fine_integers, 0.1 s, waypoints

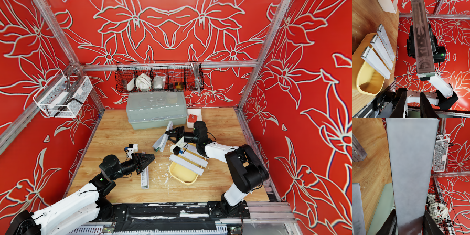R 322 -14 214, 25 96 -10, 17 6 98, 32. L 196 64 209, 43 -90 -10, 7 -7 99, 15. Camera -134 -63 859, 67 0 -74, -3 -100 -3
32230,-1363,21395,4521,22321,20589,3248,19580,6378,20900,16289,3972,3069,1529

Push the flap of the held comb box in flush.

32707,-559,22785,2167,21509,21230,2537,20032,5445,23455,15622,3490,3524,1500
